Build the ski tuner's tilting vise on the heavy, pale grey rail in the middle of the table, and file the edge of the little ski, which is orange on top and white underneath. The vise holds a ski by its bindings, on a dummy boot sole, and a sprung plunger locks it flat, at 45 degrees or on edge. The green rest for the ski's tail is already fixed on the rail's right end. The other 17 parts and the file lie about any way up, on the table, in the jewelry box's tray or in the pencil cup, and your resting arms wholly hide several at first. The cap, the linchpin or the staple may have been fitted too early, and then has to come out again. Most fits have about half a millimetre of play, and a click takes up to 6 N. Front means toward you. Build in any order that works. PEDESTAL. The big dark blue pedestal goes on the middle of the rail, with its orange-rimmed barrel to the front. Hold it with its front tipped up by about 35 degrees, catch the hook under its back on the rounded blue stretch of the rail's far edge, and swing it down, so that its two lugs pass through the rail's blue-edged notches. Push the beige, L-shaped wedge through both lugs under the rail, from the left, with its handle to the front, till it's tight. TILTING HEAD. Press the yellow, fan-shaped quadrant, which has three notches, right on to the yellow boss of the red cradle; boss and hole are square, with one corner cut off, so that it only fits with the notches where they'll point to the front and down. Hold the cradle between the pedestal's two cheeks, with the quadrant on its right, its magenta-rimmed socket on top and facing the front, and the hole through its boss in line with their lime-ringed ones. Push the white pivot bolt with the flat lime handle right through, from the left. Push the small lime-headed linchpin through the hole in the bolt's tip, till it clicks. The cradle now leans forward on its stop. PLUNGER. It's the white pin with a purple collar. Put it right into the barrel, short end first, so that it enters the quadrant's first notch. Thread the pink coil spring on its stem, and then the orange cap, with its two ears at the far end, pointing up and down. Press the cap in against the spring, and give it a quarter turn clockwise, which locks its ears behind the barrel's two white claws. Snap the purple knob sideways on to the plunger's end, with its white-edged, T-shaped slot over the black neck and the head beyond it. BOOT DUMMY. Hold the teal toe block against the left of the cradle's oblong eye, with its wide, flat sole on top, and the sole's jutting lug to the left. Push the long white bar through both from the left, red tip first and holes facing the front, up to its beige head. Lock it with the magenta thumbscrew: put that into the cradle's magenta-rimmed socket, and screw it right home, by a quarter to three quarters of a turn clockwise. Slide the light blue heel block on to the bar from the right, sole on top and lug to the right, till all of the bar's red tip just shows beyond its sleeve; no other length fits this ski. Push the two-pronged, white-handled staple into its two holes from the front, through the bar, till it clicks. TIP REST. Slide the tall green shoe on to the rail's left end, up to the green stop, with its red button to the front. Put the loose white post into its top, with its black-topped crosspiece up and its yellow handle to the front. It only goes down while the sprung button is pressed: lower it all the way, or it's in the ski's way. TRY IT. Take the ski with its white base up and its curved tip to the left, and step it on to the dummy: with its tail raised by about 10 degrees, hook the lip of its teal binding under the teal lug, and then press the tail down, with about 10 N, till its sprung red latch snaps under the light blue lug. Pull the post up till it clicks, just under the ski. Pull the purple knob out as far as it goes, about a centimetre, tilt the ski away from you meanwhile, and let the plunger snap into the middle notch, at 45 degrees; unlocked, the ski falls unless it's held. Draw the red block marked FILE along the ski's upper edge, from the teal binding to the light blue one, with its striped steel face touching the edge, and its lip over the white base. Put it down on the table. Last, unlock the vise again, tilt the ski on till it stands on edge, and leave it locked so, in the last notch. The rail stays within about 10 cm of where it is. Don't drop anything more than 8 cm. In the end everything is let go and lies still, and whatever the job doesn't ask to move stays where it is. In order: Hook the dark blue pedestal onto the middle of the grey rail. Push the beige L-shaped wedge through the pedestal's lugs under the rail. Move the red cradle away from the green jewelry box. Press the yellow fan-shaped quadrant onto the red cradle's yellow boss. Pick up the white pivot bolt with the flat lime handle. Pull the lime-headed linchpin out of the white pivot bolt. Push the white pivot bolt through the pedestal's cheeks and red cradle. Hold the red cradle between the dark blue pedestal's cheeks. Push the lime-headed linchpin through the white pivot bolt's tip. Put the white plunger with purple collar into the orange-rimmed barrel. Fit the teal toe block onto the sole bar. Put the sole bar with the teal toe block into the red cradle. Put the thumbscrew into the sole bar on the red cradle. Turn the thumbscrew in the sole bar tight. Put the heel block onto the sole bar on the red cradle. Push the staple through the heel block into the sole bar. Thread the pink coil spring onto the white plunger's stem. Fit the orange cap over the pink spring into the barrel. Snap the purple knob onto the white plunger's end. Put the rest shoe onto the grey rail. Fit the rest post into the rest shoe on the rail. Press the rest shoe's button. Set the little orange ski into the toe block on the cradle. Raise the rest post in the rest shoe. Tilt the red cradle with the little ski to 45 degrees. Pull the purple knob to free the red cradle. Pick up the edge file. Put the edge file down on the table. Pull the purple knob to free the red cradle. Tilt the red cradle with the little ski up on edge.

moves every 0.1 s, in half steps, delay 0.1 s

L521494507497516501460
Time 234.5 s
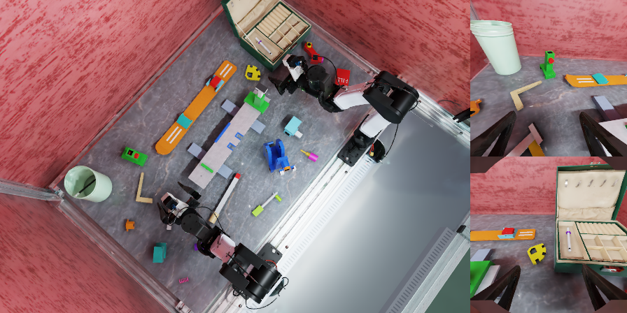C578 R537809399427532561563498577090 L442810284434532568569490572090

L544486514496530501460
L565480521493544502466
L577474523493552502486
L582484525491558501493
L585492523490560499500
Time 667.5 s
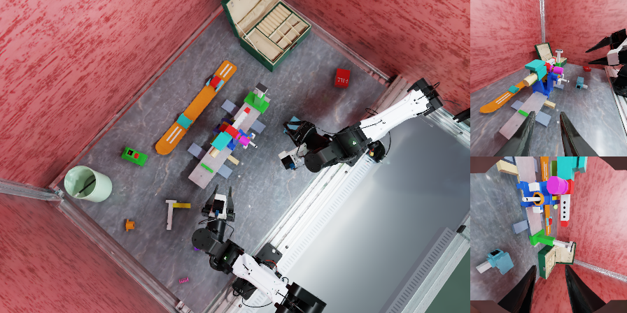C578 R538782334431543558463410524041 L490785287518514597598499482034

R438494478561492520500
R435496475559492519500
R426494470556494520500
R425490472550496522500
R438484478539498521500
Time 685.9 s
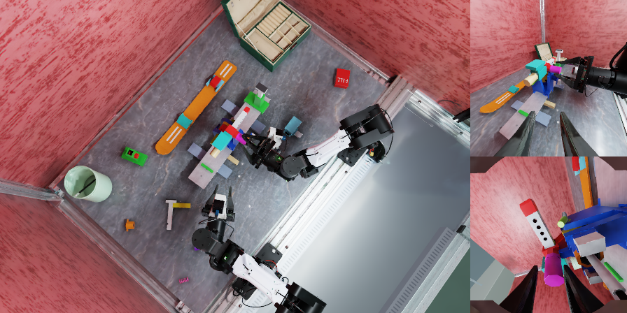C578 R504786327419499559477593470036 L489785287518514597598499482034

R500508500
R500508500
R500508500
R500506500
R500506500
R500504500
hold
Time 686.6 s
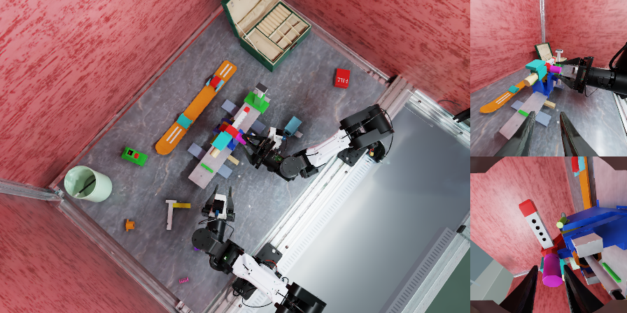C578 R504787327419500559479593471036 L489785287518514597598499482034

hold
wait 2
R525494487503500497500
R550488474506500496500
R566468485516498484500
R566454509525500474500
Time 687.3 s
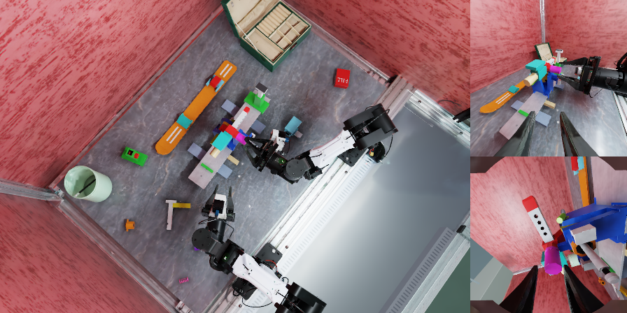C578 R509785322417500555482594471036 L489785287518514597598499482034

R550458535534502467500
R535478541543500459500
R521508538548498450500
R514520536551496445500
R511520531549492446500
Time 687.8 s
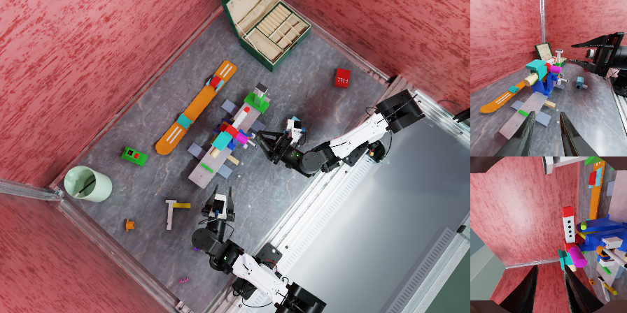C578 R516774328417504555498599490036 L489785287518514597598499482034

R509518530546490448500
R509520530546488448500
R509522530544486447500
R508522528544486449500
R508520528543484451500
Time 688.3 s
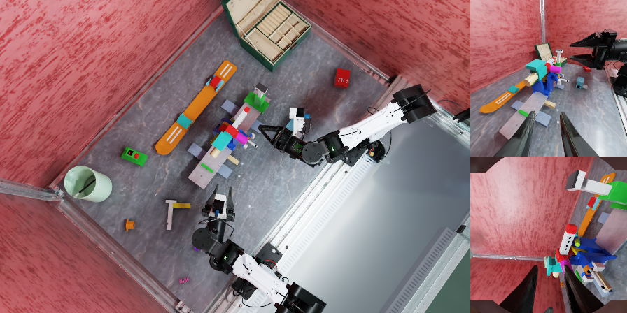C578 R519774333416513552525596515036 L489785287518514597598499482034

R508520528541484450500
R508516528541482452500
R508514528538480453500
R508512528538480455500
R508514526536478455500
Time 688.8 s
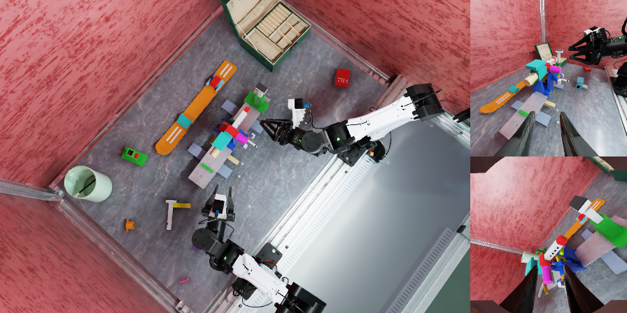C578 R521777340416525549547579539036 L489785287518514597598499482034

R511516525536478455500
R513516525534476454500
R515516526533474456500
R515518526533474456500
R517518525531472455500
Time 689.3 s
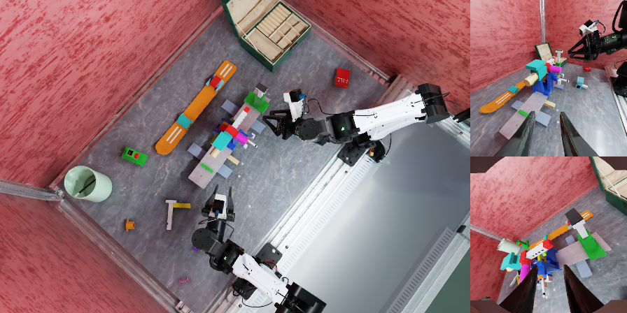C578 R525780346419539544559554560036 L489785287518514597598499482034

R518520523531470457500
R520518523528468459500
R522518522526466458500
R523518520526466458500
R524518518524464459500
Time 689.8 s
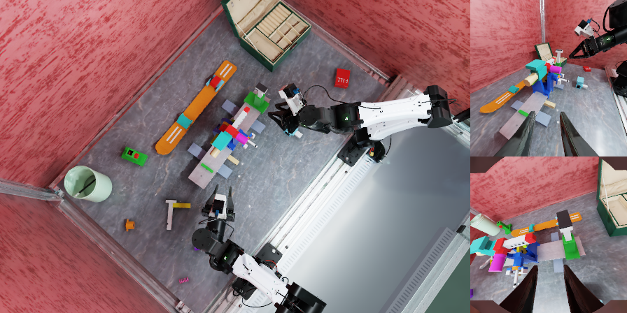C578 R530785351425554539559526576036 L489785287518514597598499482034

R526522517523462461500
R530522518521460462500
R531520516519458462500
R530518512516456463500
R530518510515454465500
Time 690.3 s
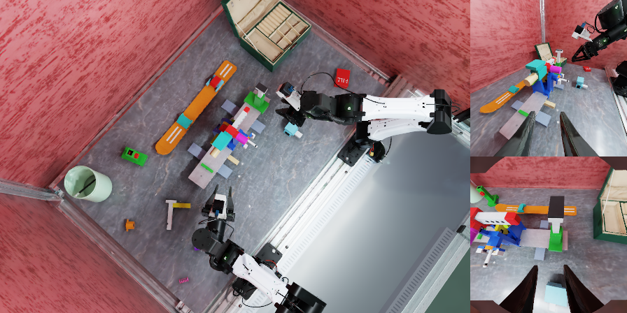C578 R537790356433568531545503589036 L489785287518514597598499482034

R534524507513452466500
R535526507511450466500
R537524503509448467500
R535522501506448468500
R537526497503444472500
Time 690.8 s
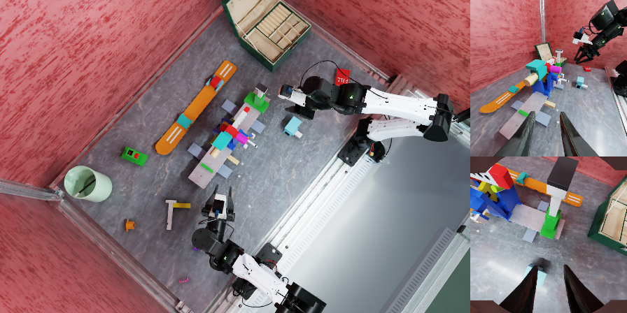C578 R545795360443580520520489597036 L489785287518514597598499482034

R540528494498444472500
R540526492495442475500
R538524487495440477500
R537522483491438482500
R536520478488438486500
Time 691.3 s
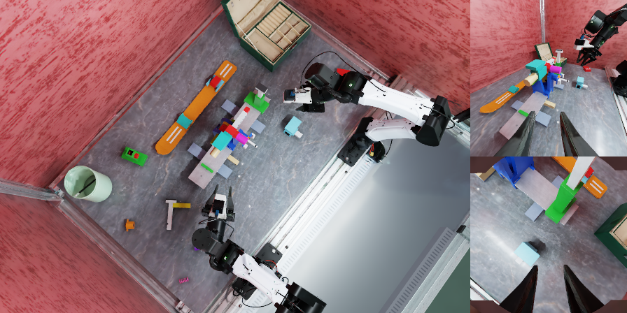C578 R553800361454589504487489599036 L489785287518514597598499482034

R536518474484438491500
R533516471480438496500
R528514465479438501500
R525510462475440507500
R517506459473440512500
